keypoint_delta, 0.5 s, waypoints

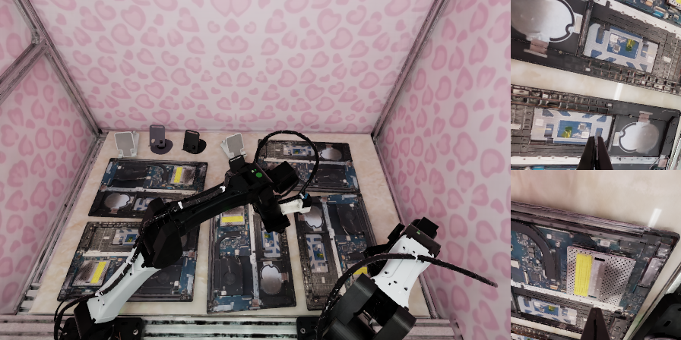R 333 803 274, -5 99 13, 19 13 -97, 0. L 87 793 396, 35 93 -12, 26 -22 -94, 0. Camera 882, 1 79 62, 100 -2 0

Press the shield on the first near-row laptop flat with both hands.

R507490494487494518494497521 L543496467552470502551475500
